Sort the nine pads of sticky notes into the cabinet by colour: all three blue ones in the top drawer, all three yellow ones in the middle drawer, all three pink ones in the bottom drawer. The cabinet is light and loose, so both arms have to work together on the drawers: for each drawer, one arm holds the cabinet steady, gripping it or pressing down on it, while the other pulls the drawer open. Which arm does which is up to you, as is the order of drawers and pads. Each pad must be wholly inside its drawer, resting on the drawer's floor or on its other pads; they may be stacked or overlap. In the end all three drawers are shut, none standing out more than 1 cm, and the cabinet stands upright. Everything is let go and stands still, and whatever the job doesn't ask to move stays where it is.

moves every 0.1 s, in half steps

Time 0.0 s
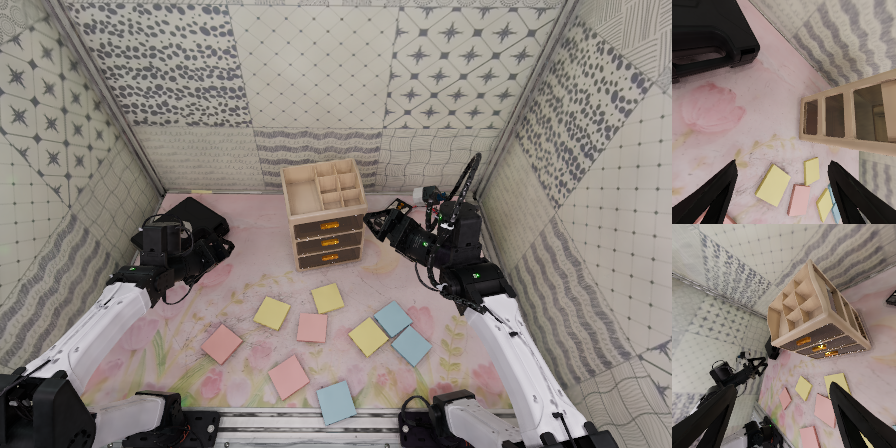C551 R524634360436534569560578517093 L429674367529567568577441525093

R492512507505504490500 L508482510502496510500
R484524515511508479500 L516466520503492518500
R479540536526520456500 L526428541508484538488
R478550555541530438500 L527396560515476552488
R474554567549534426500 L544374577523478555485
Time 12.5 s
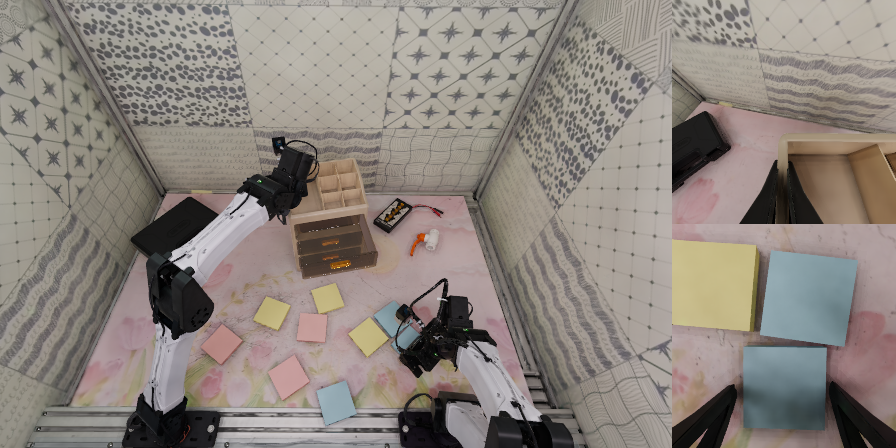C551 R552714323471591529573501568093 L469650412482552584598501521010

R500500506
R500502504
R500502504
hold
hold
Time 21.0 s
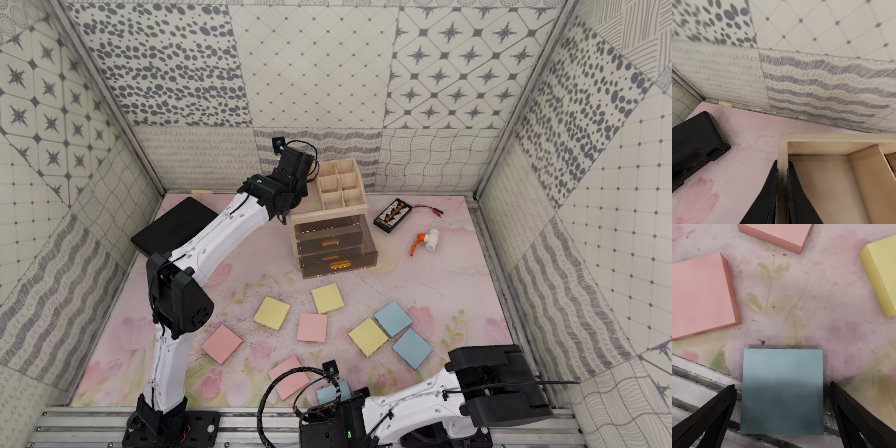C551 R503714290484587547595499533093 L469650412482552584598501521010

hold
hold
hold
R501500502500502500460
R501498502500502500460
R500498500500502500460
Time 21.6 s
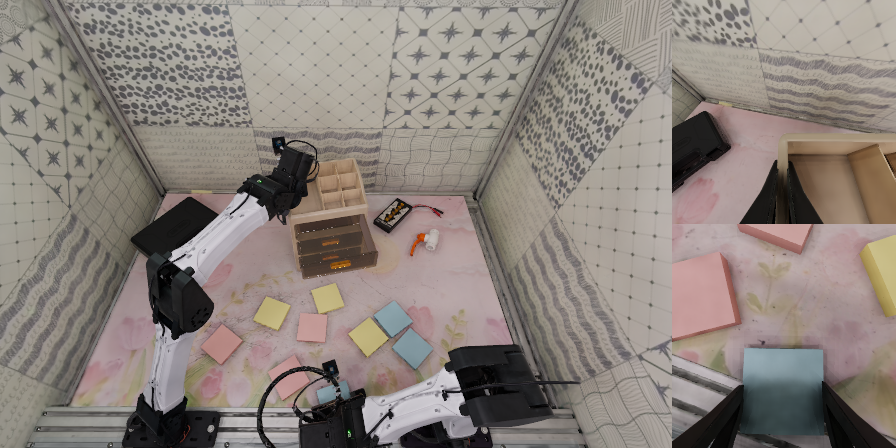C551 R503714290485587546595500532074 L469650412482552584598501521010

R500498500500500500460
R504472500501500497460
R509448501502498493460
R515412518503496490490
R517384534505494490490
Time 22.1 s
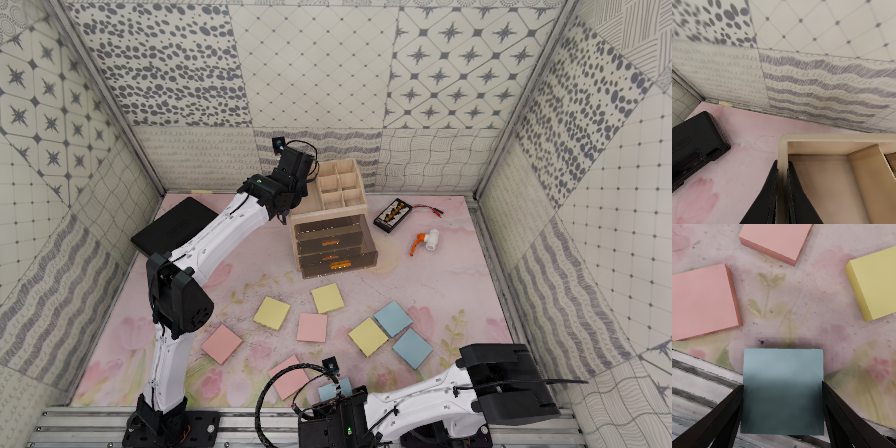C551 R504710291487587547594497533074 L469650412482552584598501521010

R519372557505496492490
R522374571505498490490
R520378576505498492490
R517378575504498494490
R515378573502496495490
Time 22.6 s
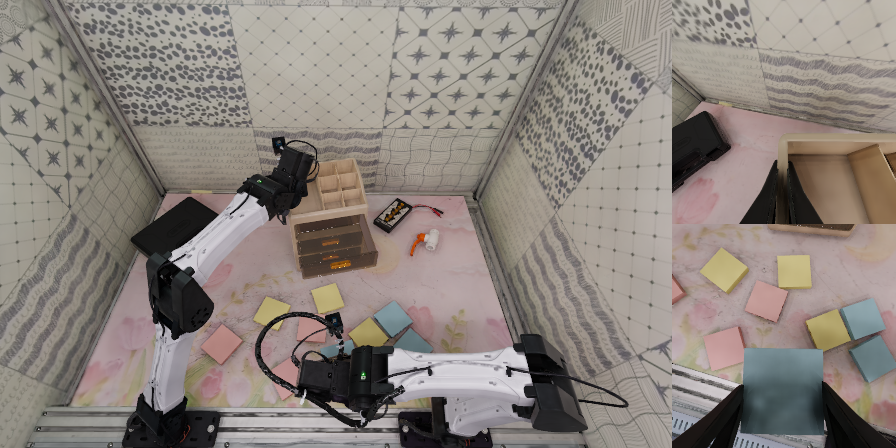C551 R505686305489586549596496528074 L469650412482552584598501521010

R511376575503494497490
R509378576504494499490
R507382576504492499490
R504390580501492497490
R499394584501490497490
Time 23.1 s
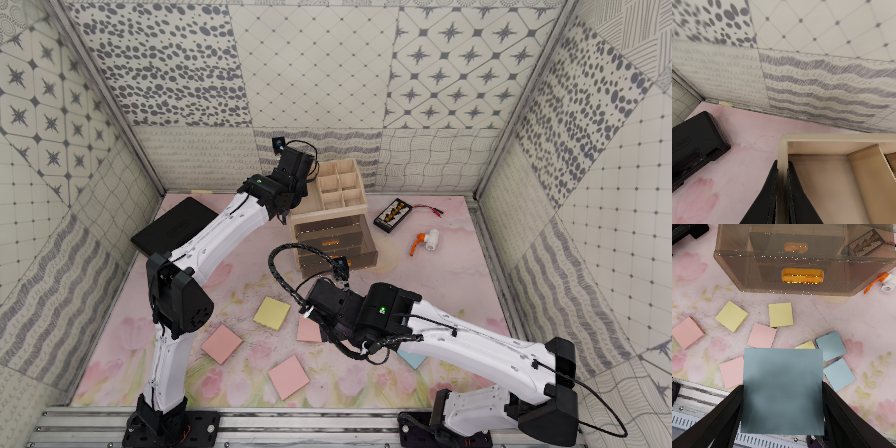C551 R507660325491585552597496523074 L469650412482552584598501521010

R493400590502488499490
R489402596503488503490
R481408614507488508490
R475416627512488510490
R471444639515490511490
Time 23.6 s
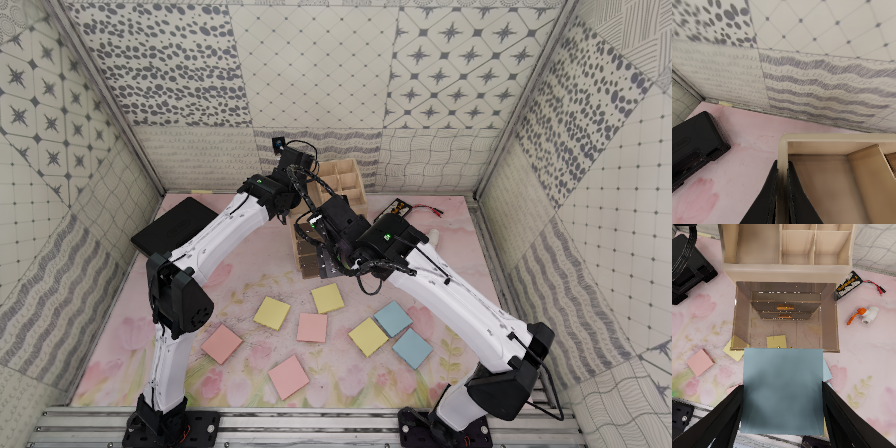C551 R506643350489583555598498522074 L469650412482552584598501521010

R469468644519492512490
R472510630516494509490
R476538618514496510490
R476546584510496509490
R478550560507496508490
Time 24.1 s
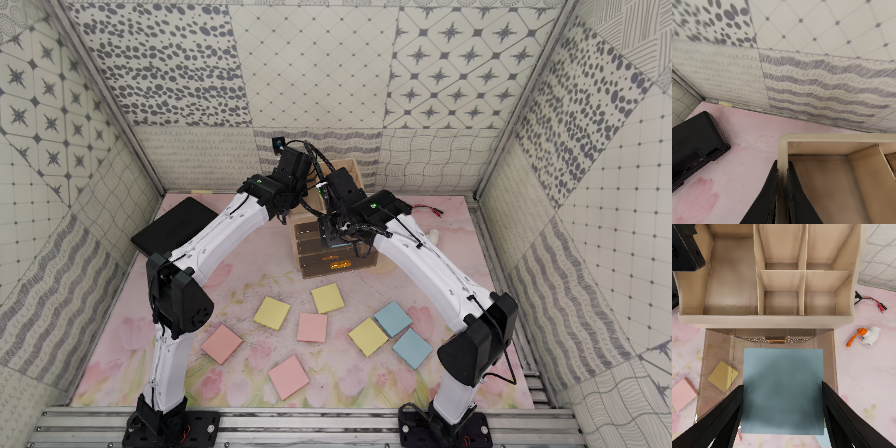C551 R507653371491583556598497520074 L469650412482552584598501521010

R475546537505494509490
R477544524504494509490
R479544519499496509490
R480544516498496507490
R482538520498498505490
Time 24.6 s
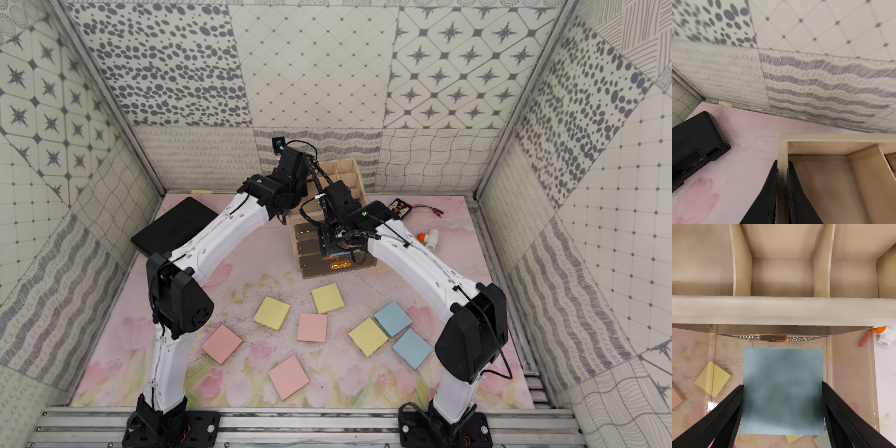C551 R506664372491585551598497521074 L469650412482552584598501521010

R482538520495498504490
R482532522496498506490
R484528521498498505490
R487514516
R486502514502498506490
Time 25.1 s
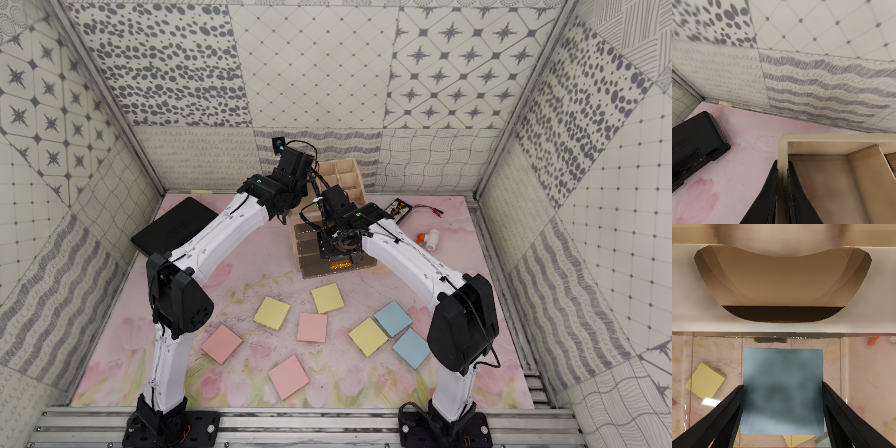C551 R506672374493588546598497521074 L469650412482552584598501521010

R487498511502498506490
R486498509502498506490
R486498509504498505490
R486498509504498505490
R486498509
R489498506
R493498505
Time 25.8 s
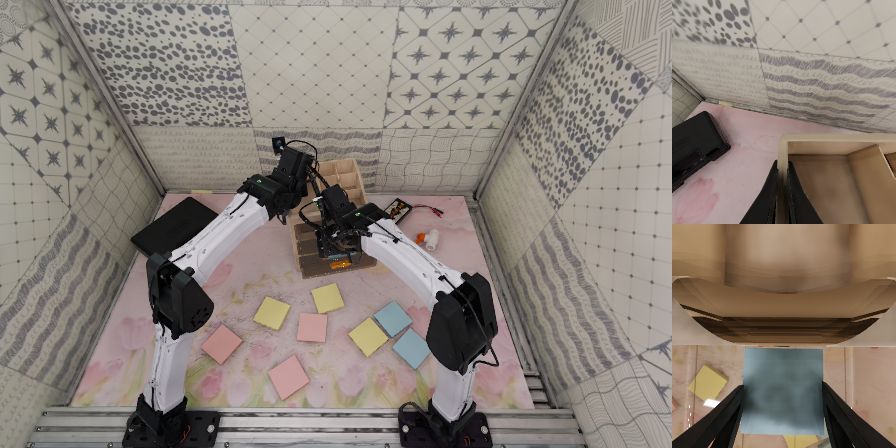C551 R504672375491588547598499521074 L469650412482552584598501521010

R496496501
hold
hold
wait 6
R501496502500500500520
R501496502500500500520
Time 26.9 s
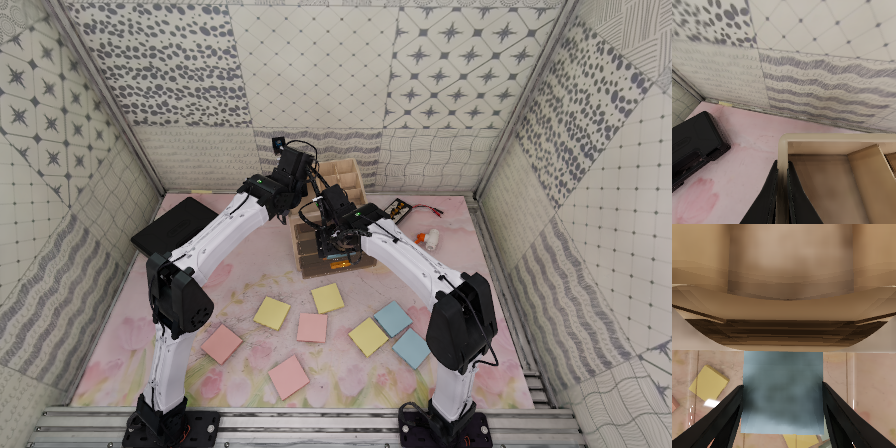C551 R504672375490588547598499522084 L469650412482552584598501521010

R502480495500500500518
R504464488
R511444468492496496500
R520434450486494492500
R528426427479482489500
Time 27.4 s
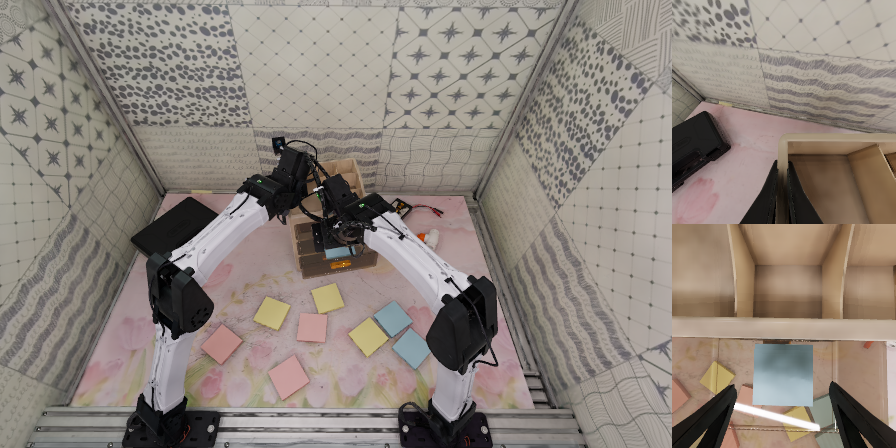C551 R505663374489588547597499523093 L469650412482552584598501521010

R535430406472472487500
R542428396477462489500
R550422396483456496500
R569454388489458498500
R584484387493462498500
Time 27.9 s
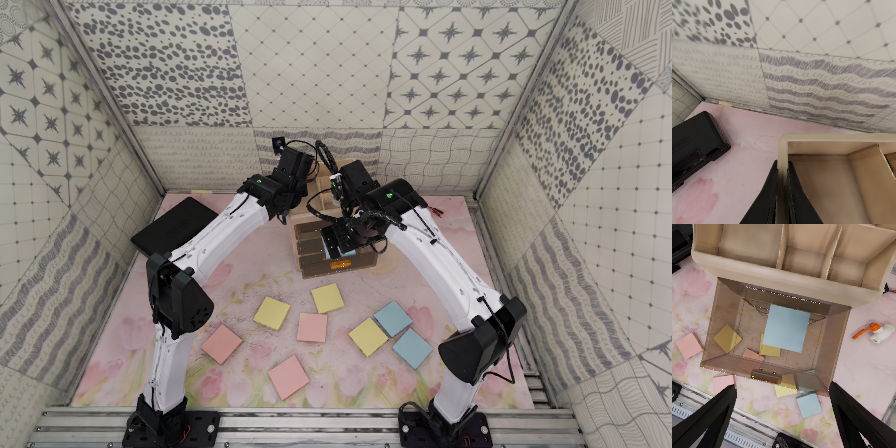C551 R512650358483591537590499543093 L469650412482552584598501521010

R594546386494468496500
R587584397494472496500
R575610414497474497500
R568612430500474500500
R563612440505470502500
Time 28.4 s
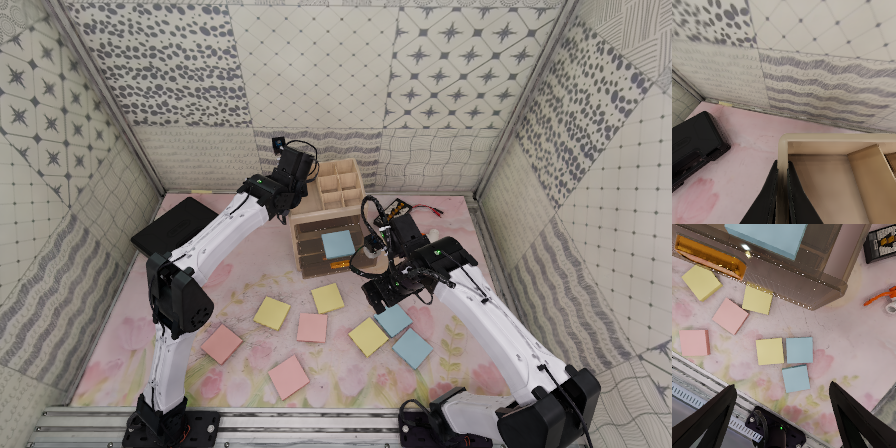C551 R532669337483594528583499555093 L469650412482552584598501521010

R562612443507468502500
R563614446506466500500
R564616448504466499500
R561614453499472498500
R557610453495476498500
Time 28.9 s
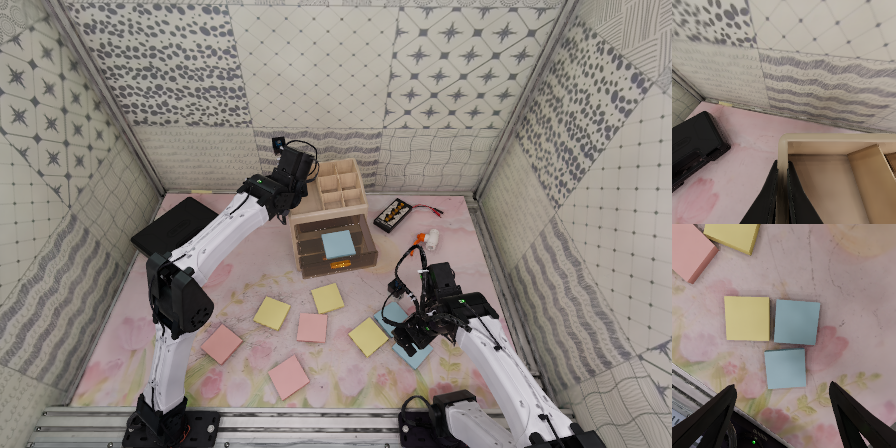C551 R547692326482595525577498564093 L469650412482552584598501521010

R539582462496480500500
R525560469496484501500
R506530483500488504500
R498516488500490504500
R493508488498494505500
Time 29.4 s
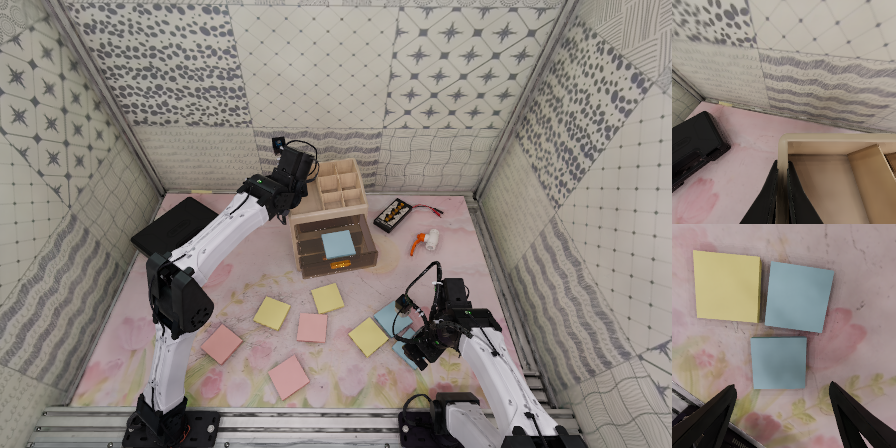C551 R554703322483596522573497569093 L469650412482552584598501521010

R492508486497496503500
R494508483495498504500
R494508483495498504500
R494508485495498504500
R495506487
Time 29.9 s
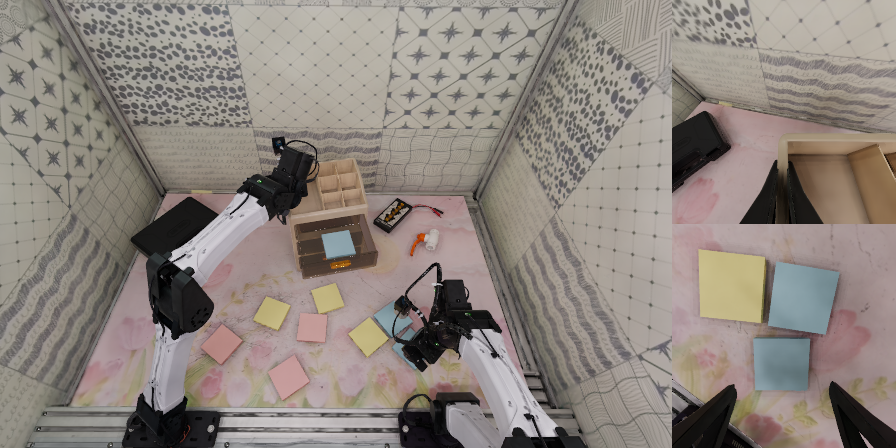C551 R553703321481596522572498570093 L469650412482552584598501521010

R498504490
R500502494
hold
hold
hold
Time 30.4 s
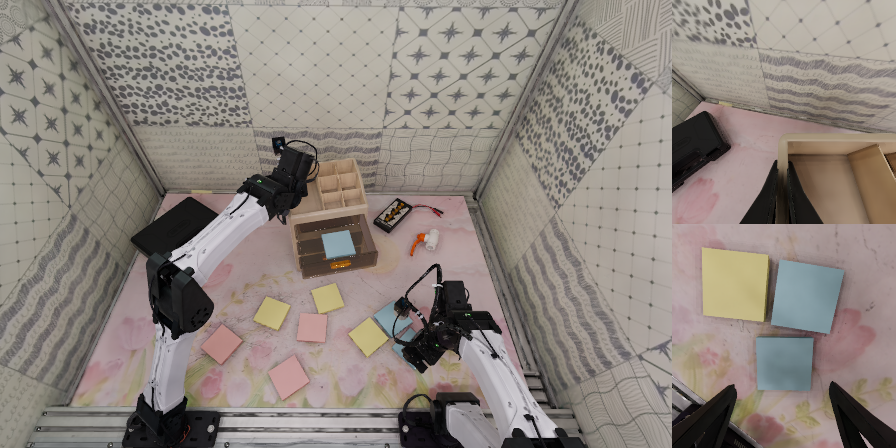C551 R553704321480596521572499570093 L469650412482552584598501521010

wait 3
R500518513504502500500
R500536523511502500500
R498552518506500500500
R497554514504500499500
R497538514
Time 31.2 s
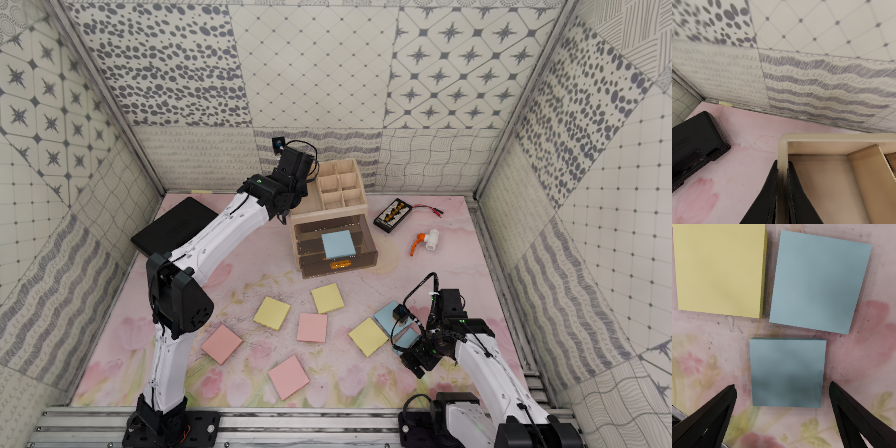C551 R553712319480596519572501570093 L469650412482552584598501521010

R499526513504502499500
R497508516
R498500518
R498500511
R499500509
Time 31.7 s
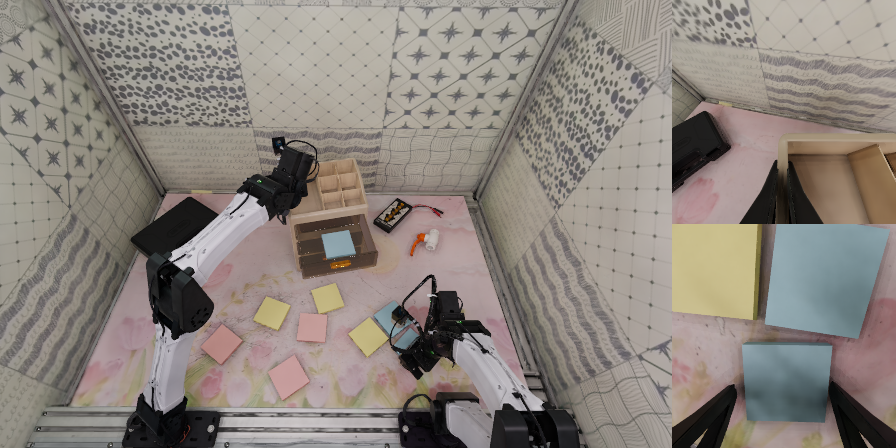C551 R553715320480596520572500570093 L469650412482552584598501521010

R498500507
R498500507
R500500506
R502500506
R503500503
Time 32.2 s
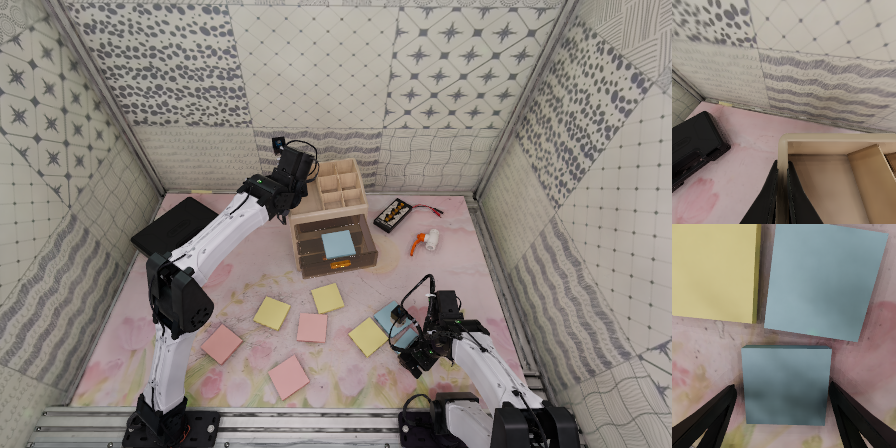C551 R553715321480596520572500569093 L469650412482552584598501521010

hold
hold
hold
hold
R500498500500498500460
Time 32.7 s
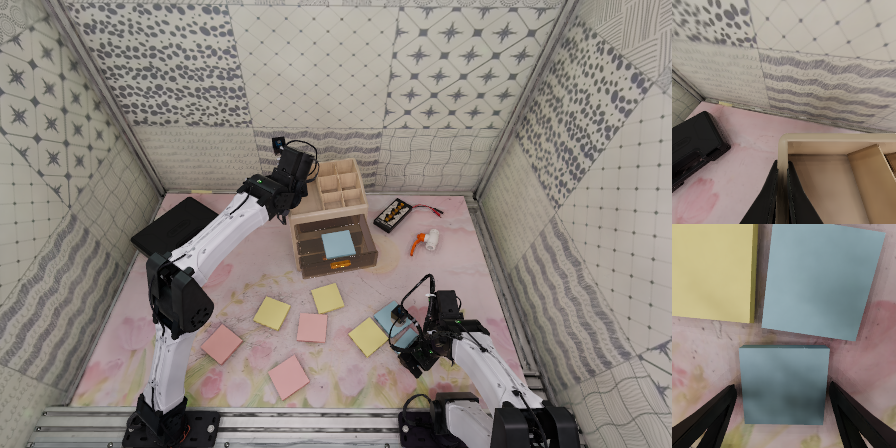C551 R553715321481596520572500569084 L469650412482552584598501521010

R500498500500498500460
R498498501500500500460
R498498501501500502460
R500488500501500502460
R500478500501500502460
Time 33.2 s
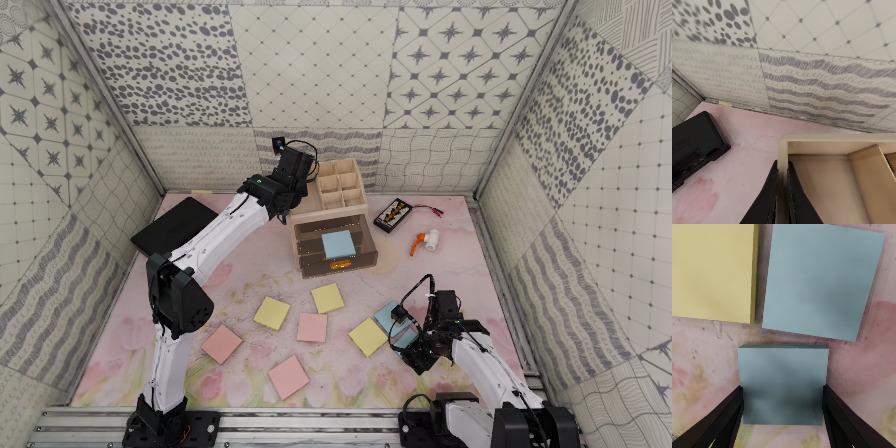C551 R553715321481596520572499569073 L469650412482552584598501521010

R499462498498500501490
R499450496496502501490
R493424498494510500490
R487406494490518502490
R473384508493522503490
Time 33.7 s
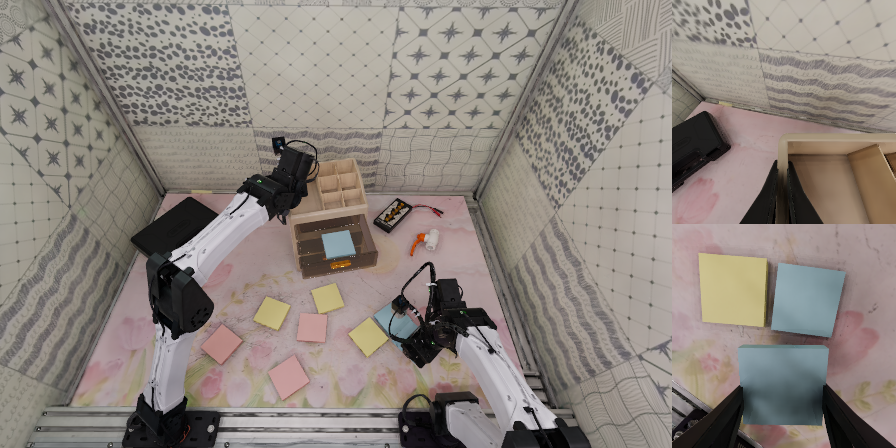C551 R551702322481596520574500567073 L469650412482552584598501521010

R466376517494524502490
R460376526497528503490
R462380529499532503490
R464382530499538503490
R465382532501540502490
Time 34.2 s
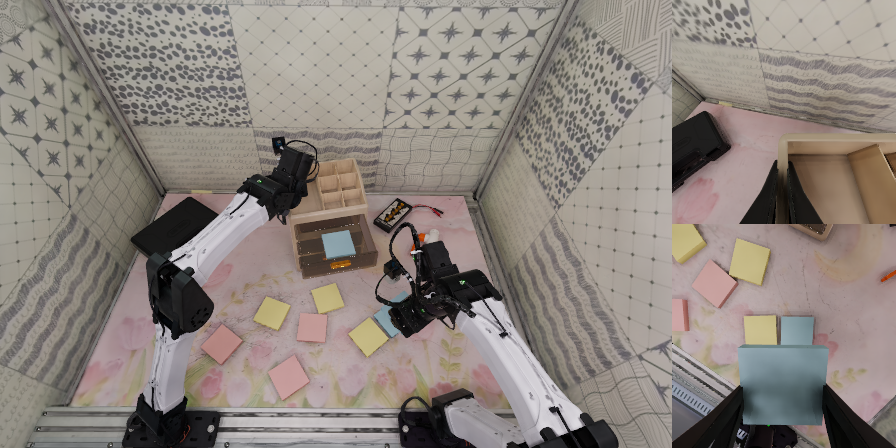C551 R541675330481595526581500558073 L469650412482552584598501521010

R467380536503542501490
R468380540504542500490
R466382545507542502490
R463384550509542501490
R452396565511542500490
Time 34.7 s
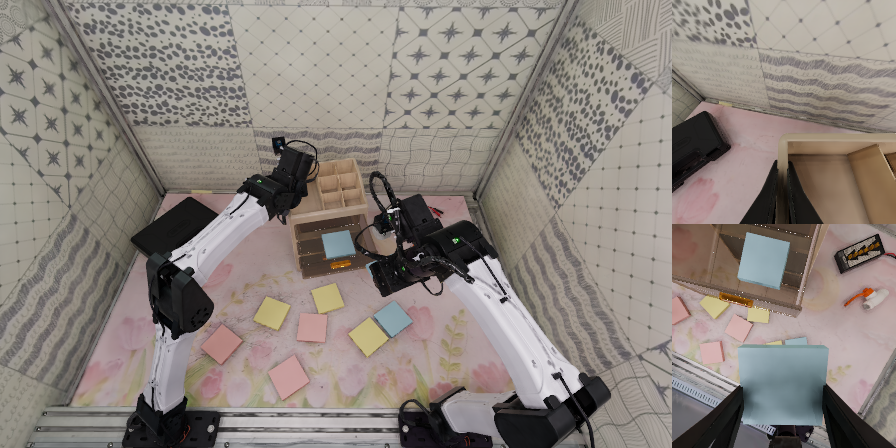C551 R530650341483592536591500542073 L469650412482552584598501521010

R443406577511540502490
R430436597512536504490
R421460609512532504490
R419498614510526503490
R418524616510520503490
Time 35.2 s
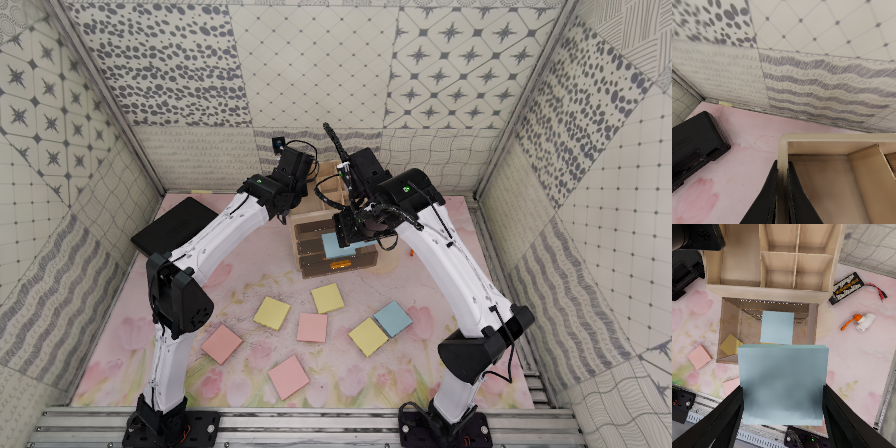C551 R512640361487589543596501527073 L469650412482552584598501521010

R437550599505516502490
R447556586507512502490
R468558557505508502490
R480560537503506501490
R493570520496504500490
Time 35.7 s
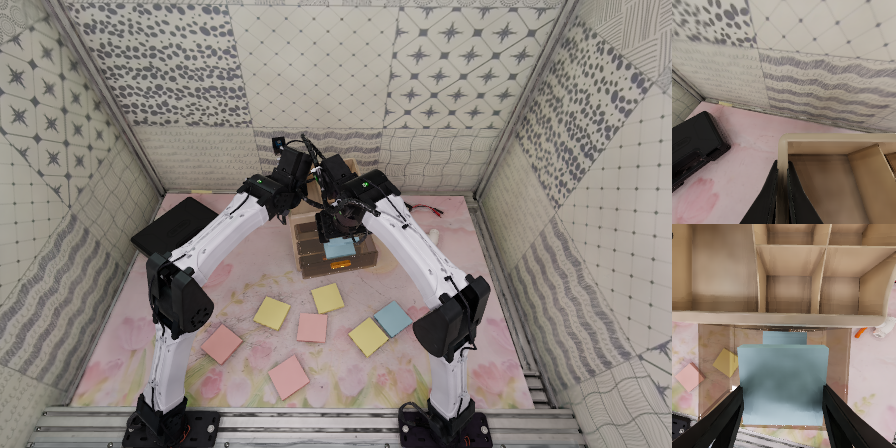C551 R505656371491592539597499523074 L469650412482552584598501521010

R499566513494504500490
R499552513494504502490
R499540515496504501490
R498532518497504503490
R500536517496504501490
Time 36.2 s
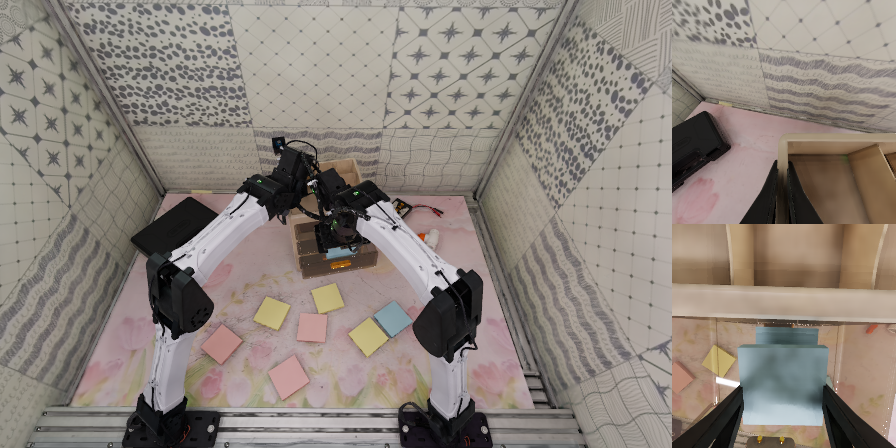C551 R504666370493594533597499524074 L469650412482552584598501521010

R501532515
R502524516
R501516515
R501510515
R503510514
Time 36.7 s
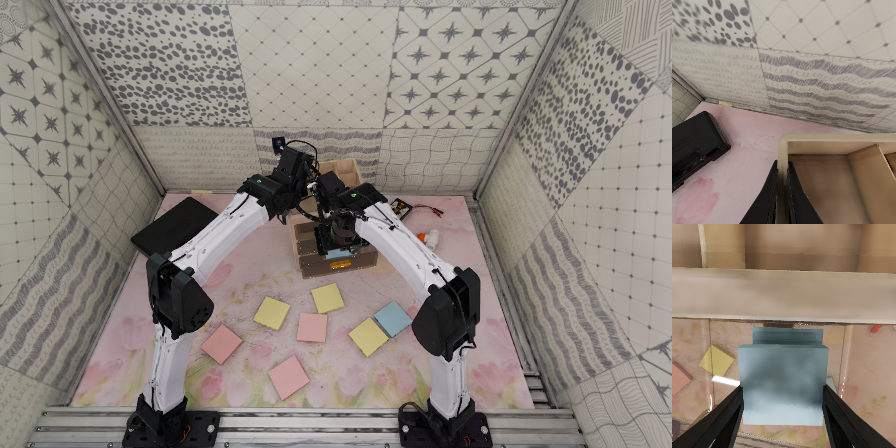C551 R504668370493595532597499524074 L469650412482552584598501521010

R503510514
R502510512
R501510508
R500506504
hold
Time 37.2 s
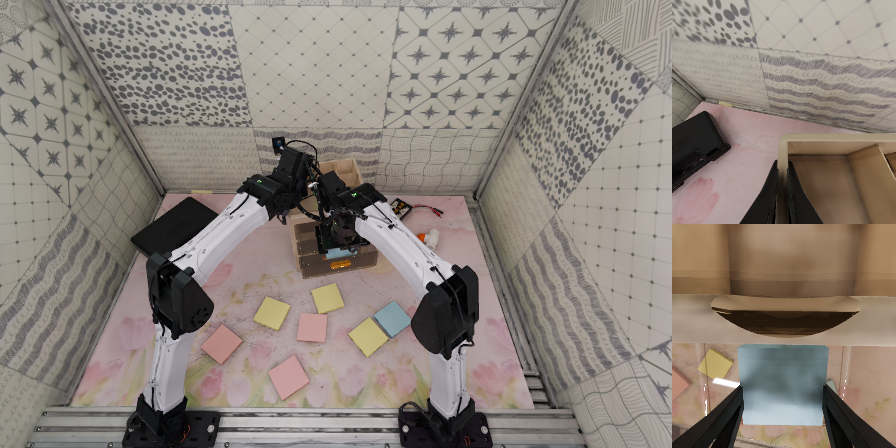C551 R504669372494595532598499522073 L469650412482552584598501521010

hold
hold
hold
R501498497500500500521
R501498497500500500521
R505476490497500499519
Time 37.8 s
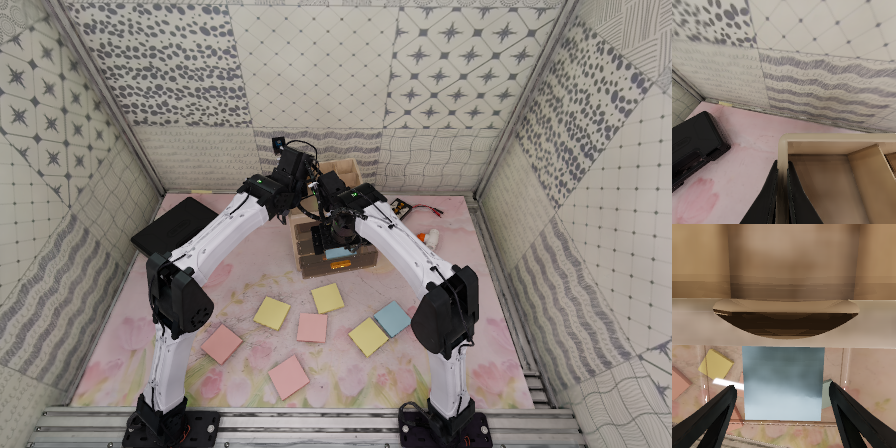C551 R505669372494595532598499522093 L469650412482552584598501521010

R509454479
R519422471499512498500
R527404464503526497500
R536400442511542500500
R542408420517556500500
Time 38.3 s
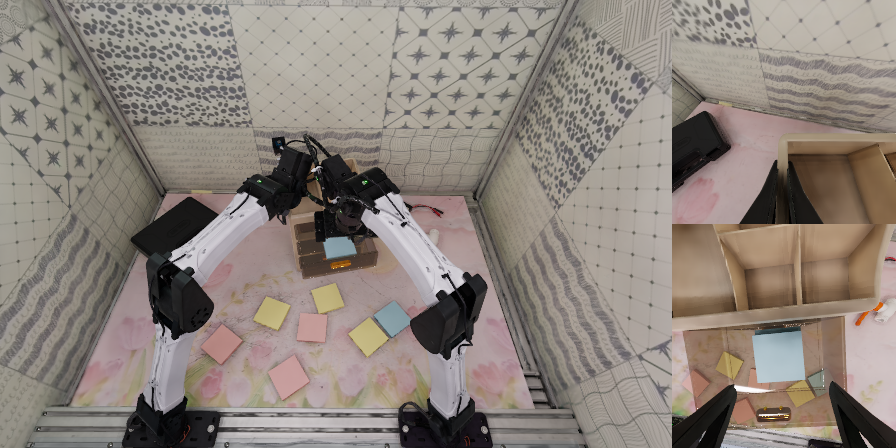C551 R507655370494593536599502512093 L469650412482552584598501521010

R557444385515560501500
R577460369516564503500
R597498376512568504500
R597524399514570508500
R585568425511570507500
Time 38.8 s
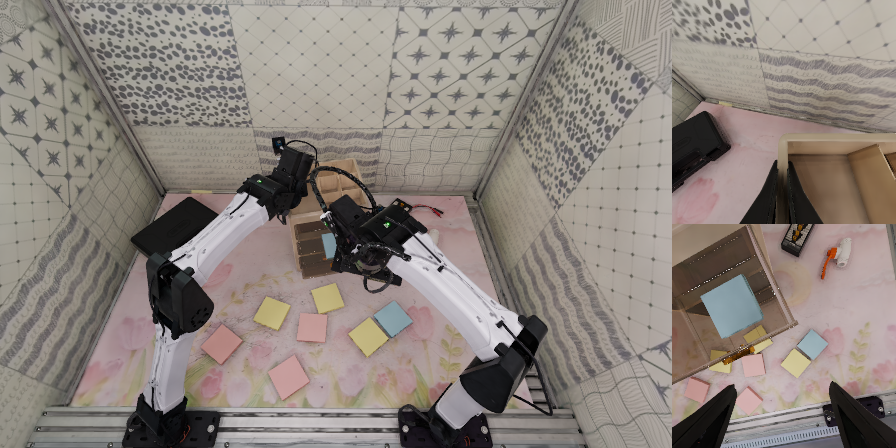C551 R520654345508592538597502476093 L469650412482552584598501521010

R569592446512568508500
R550612473514568508500
R538620492516568509500
R527626509515566505500
R525630516514562503500
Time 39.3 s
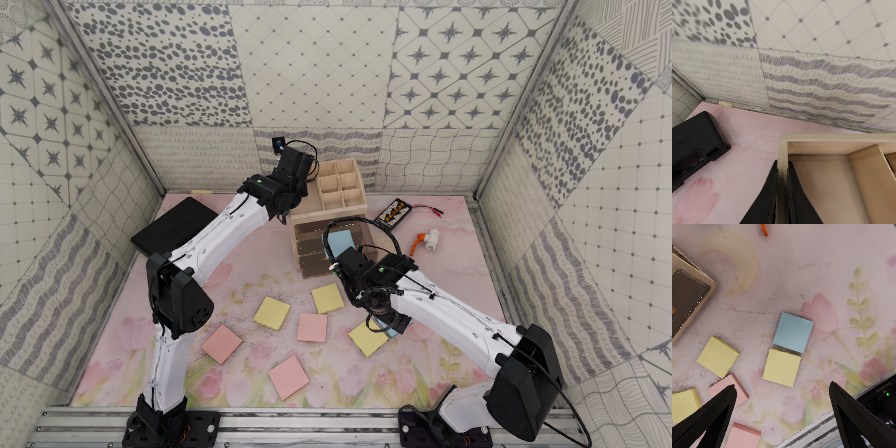C551 R532683335523593529578501437093 L469650412482552584598501521010

R523620521510554498500
R525612521506546493500
R518576519506532493500
R514548514508522493500
R511516511509512495500
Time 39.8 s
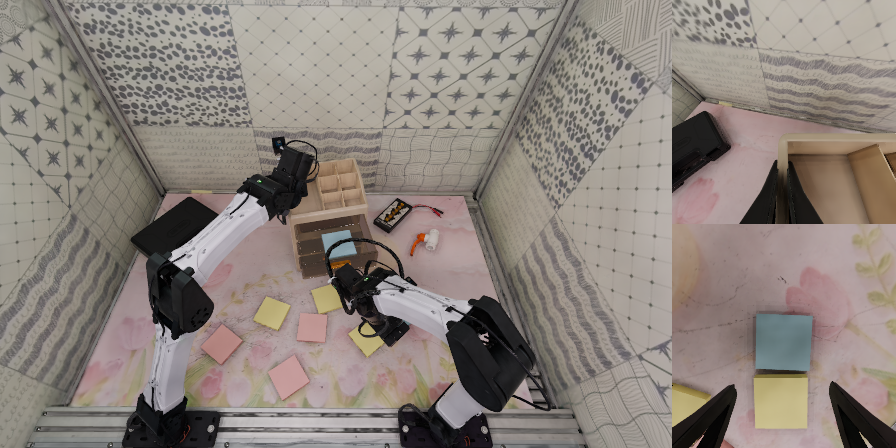C551 R535703336531593521560499420093 L469650412482552584598501521010

R512502508506506493500
R515496505505504492500
R517494500503502490500
R517494500502500489500
R518494497500500489500
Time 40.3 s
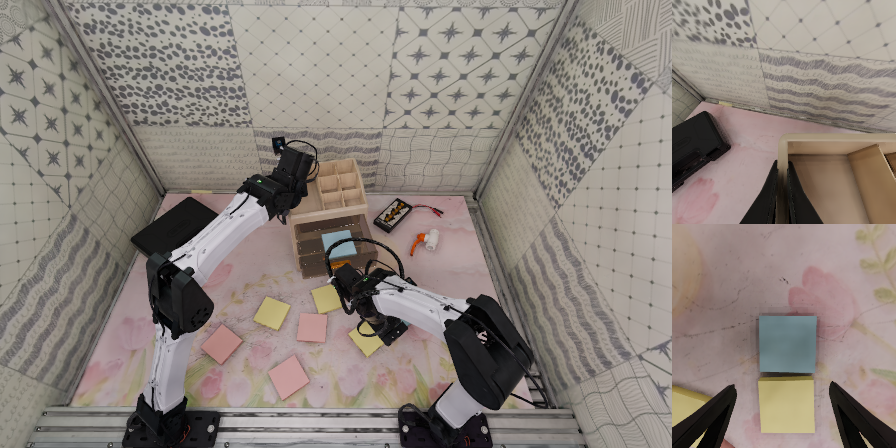C551 R535704338531592523558501419093 L469650412482552584598501521010

R516496496500500489500
R513496495499500492500
R509498496
R505498496
hold
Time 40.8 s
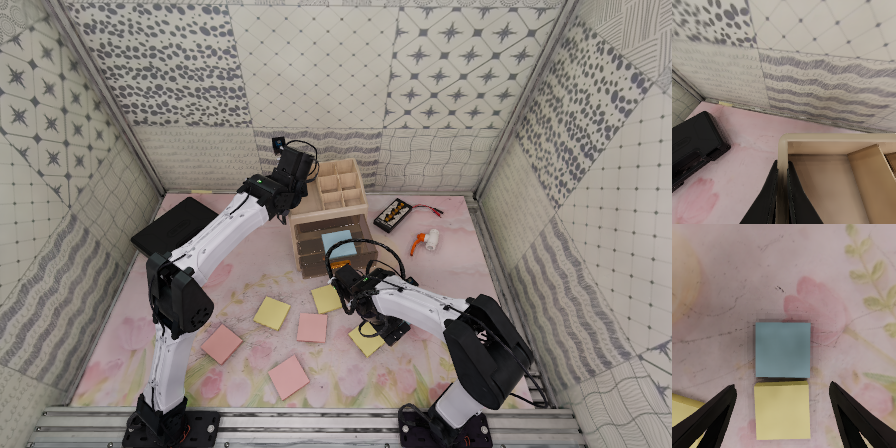C551 R537703337535591523558499419093 L469650412482552584598501521010

hold
hold
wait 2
R494522513504498505500
R491542522507498508500
R498558518504498505500
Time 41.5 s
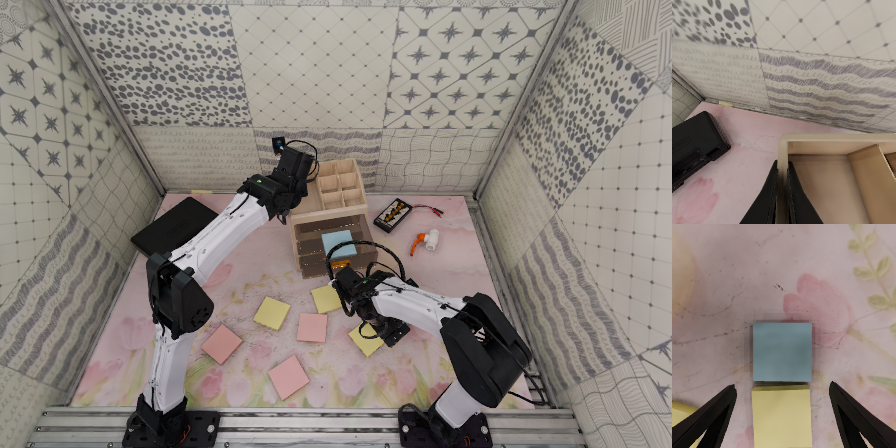C551 R537705337535591523558499418093 L469650412482552584598501521010

R503560514501498502500
R500544511
R497530510
R495514508502496506500
R495508508
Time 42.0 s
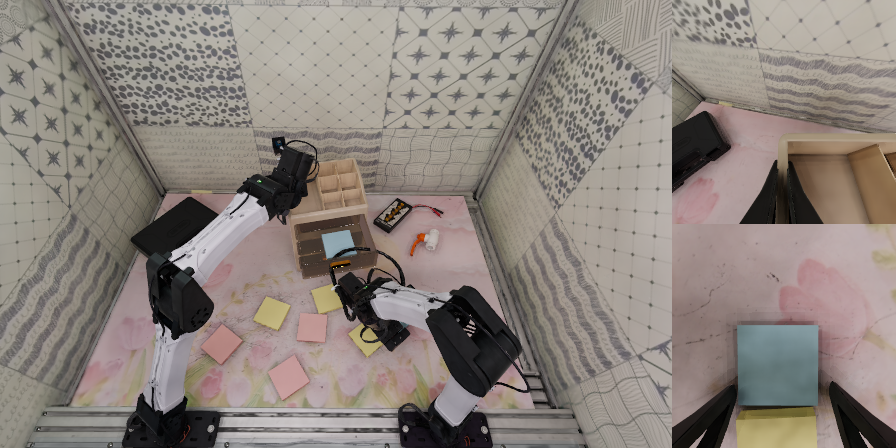C551 R539714338535591522557498418093 L469650412482552584598501521010

R495504508
R493504505
R495504504
R495504504
R494504502
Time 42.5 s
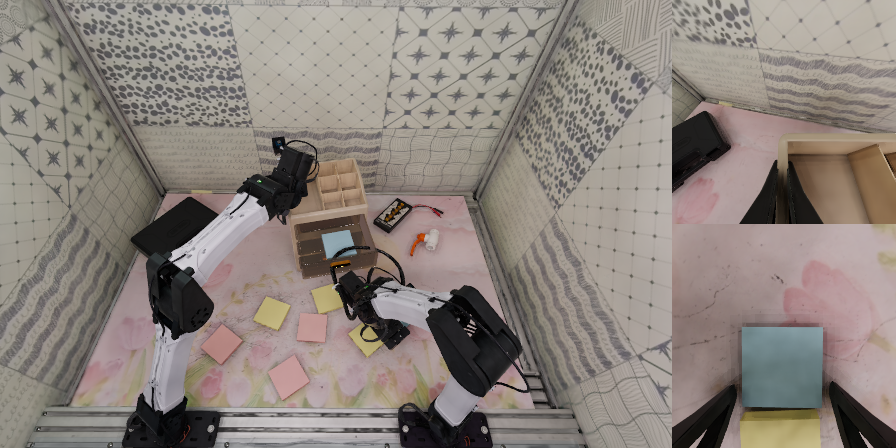C551 R538714339535591523558499419093 L469650412482552584598501521010

R496504500
R497504497
R497502497
hold
hold
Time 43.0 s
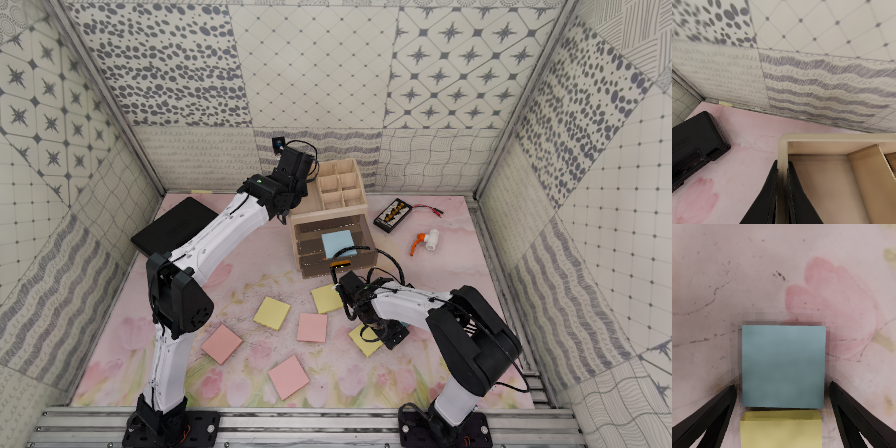C551 R538714339534591523559499419093 L469650412482552584598501521010

hold
R500500500500500500460
R500498500501500497460
R500498500501500497460
R500498500502502499460
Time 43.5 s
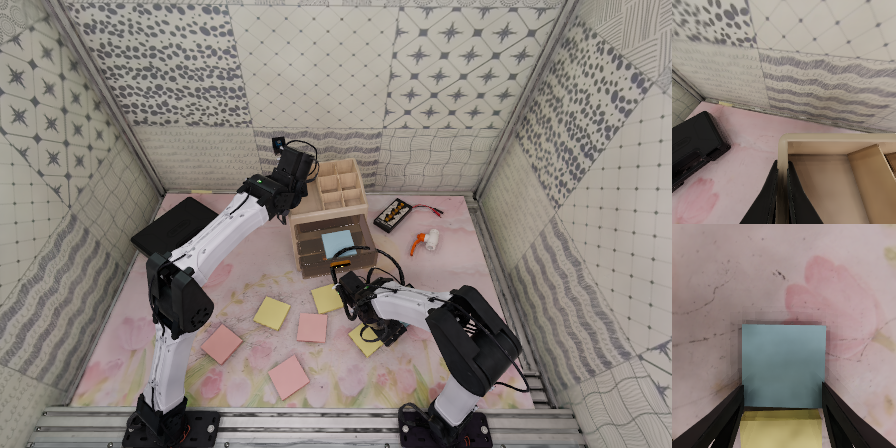C551 R538714339533591523559499419074 L469650412482552584598501521010

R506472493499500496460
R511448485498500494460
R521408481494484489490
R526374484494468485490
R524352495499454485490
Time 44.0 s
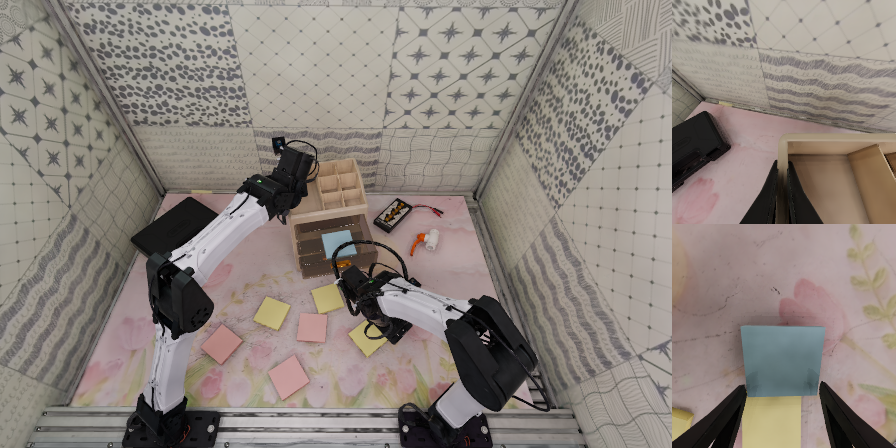C551 R540706337535591522562495422074 L469650412482552584598501521010

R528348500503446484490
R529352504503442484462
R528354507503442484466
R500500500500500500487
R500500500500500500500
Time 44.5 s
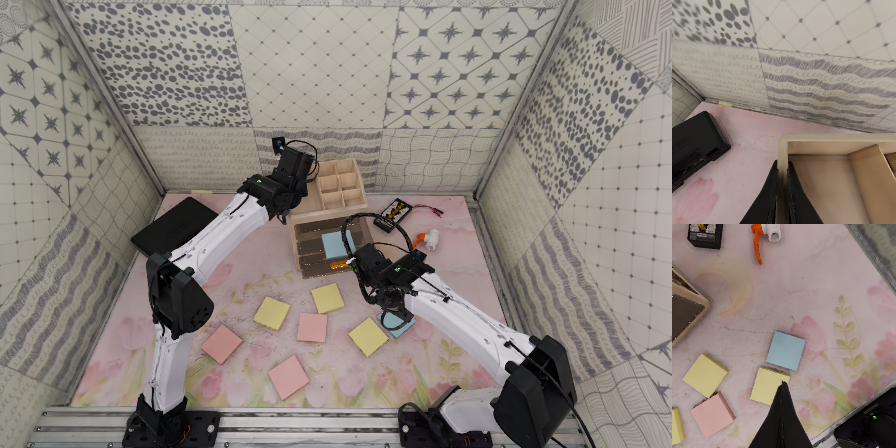C551 R541683338530589533580495441000 L469650412482552584598501521010

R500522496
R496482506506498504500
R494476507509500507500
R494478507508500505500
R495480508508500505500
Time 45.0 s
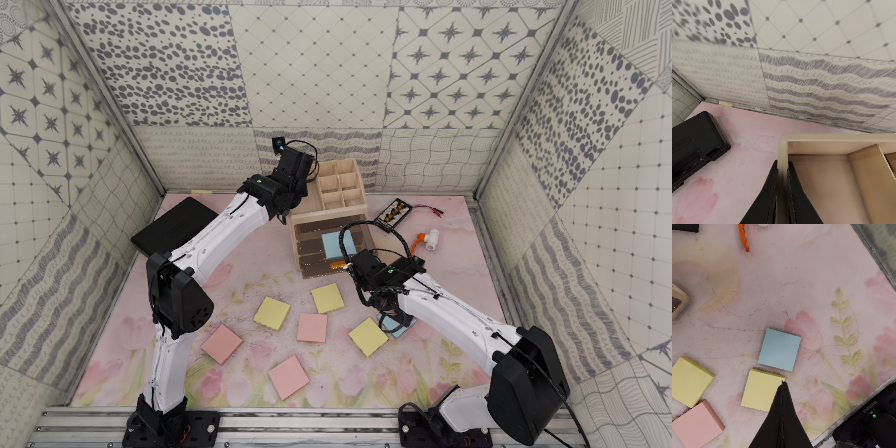C551 R542686337532590530579492440000 L469650412482552584598501521010

R495480508507500506500
R496482506507500506500
R495488504506500504500
R498496501
hold
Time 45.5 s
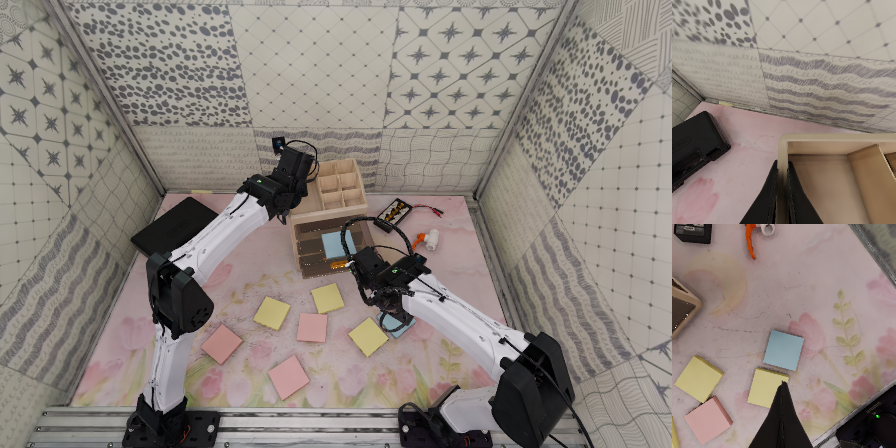C551 R541683338530589533580496440000 L469650412482552584598501521010

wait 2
R498524505503510501527
R497546510507520502527
R498584511511534500540
R500614513512546498540
R505606509509540495540
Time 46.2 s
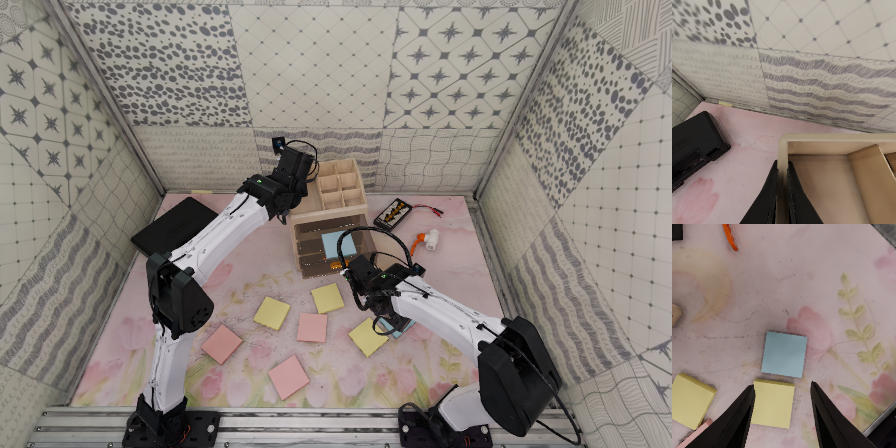C551 R541695339534589530570497428063 L469650412482552584598501521010

R505584507509530495537
R504546505509518496523
R505524502507510495509
R506512500504506494500
R507512495502504493500
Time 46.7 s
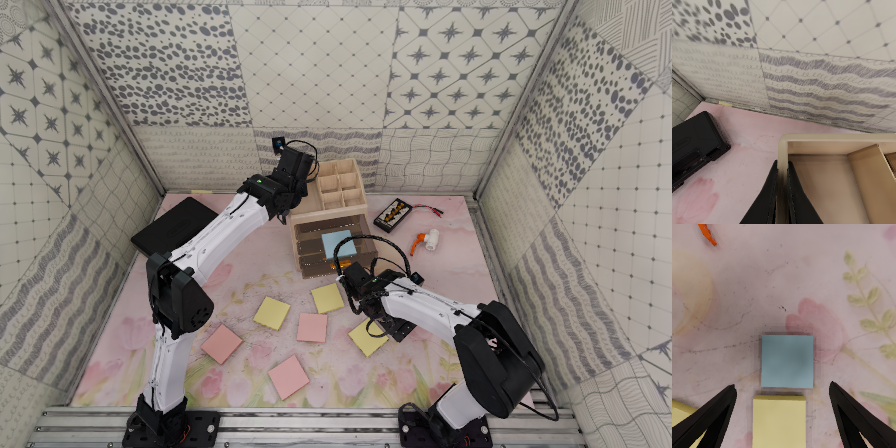C551 R541701340537588530562501421093 L469650412482552584598501521010

R509512495500502494500
R508512493499500492500
R508510493497500493500
R507508495
R505504496
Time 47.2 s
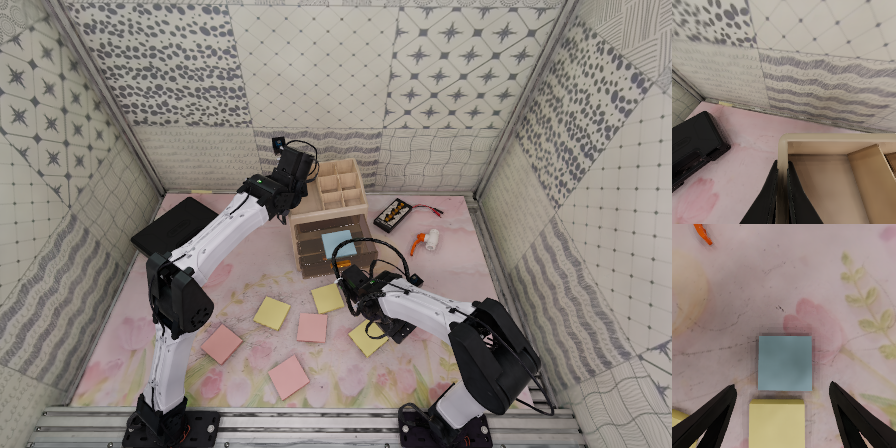C551 R542703340539587529561499421093 L469650412482552584598501521010

R503502497
hold
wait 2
R498520507503498503500
R496542517507496506500
R501556515504498505500
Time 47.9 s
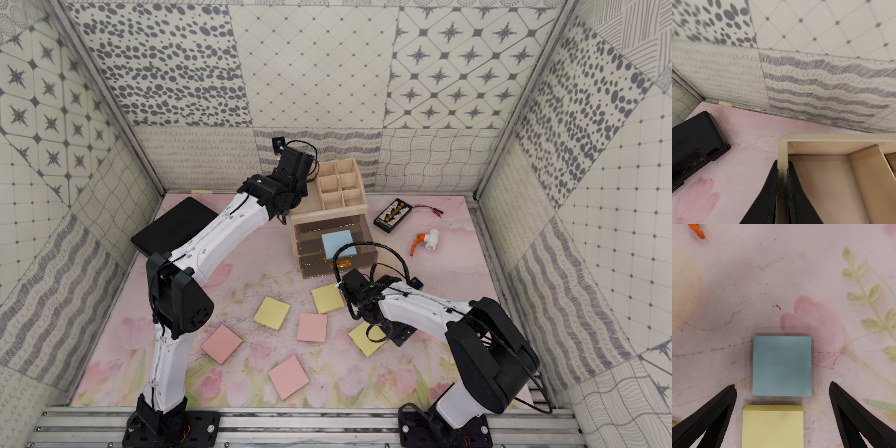C551 R542707339540587529562498421093 L469650412482552584598501521010

R506556515501498502500
R503538514
R505526513
R500512513
R498504511
